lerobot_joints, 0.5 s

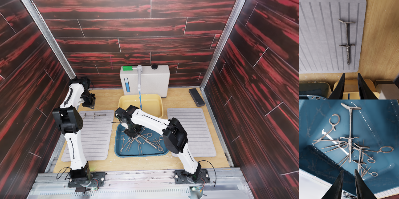R joints 55 121 108 -77 0 7, 226 30 110, -2 -1 -100, 75 -66 0, 24. L joints 5 131 126 -84 1 -86, 450 348 126, 3 0 -100, 100 2 3, 26. Camera -125 -57 894, 63 -1 -77, -3 -100 0
{"right_j1.pos": 55.4, "right_j2.pos": 121.3, "right_j3.pos": 107.6, "right_j4.pos": -77.3, "right_j5.pos": -0.2, "right_j6.pos": 6.8, "right_grip.pos": 25, "left_j1.pos": 5.0, "left_j2.pos": 130.7, "left_j3.pos": 126.5, "left_j4.pos": -83.6, "left_j5.pos": 0.8, "left_j6.pos": -85.6, "left_grip.pos": 28}

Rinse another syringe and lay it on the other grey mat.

{"right_j1.pos": 52.2, "right_j2.pos": 110.5, "right_j3.pos": 91.0, "right_j4.pos": -71.3, "right_j5.pos": 0.1, "right_j6.pos": 0.6, "right_grip.pos": 26, "left_j1.pos": 5.0, "left_j2.pos": 130.7, "left_j3.pos": 126.5, "left_j4.pos": -83.6, "left_j5.pos": 0.8, "left_j6.pos": -85.6, "left_grip.pos": 29}
